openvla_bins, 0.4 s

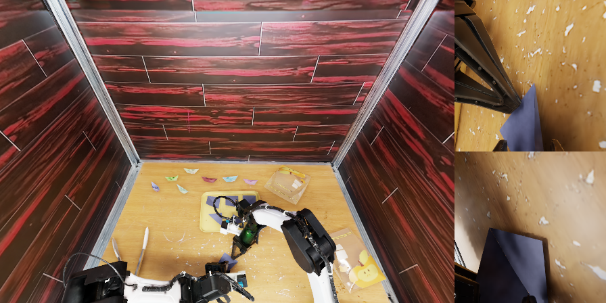R 27 418 802, -52 84 14, 46 13 88, 0. L -3 440 762, 46 1 89, 16 98 -9, 26. Camera 888, -1 -70 -71

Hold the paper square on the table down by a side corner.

128 128 128 128 128 128 0 128 128 128 128 128 128 77
